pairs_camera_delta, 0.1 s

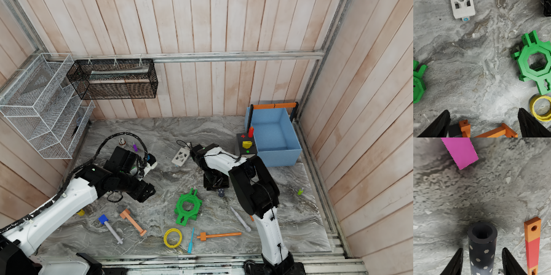R 60 215 959, 28 61 74, 96 -19 -20, 46. L -227 179 830, 29 30 91, 79 47 -40, 79. Camera 903, -3 -63 -78

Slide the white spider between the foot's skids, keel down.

R: position x=+0 y=-2 z=-1 rotation rx=-0.2 ry=-0.1 rz=-0.1 grip=+1 | L: grip=+1
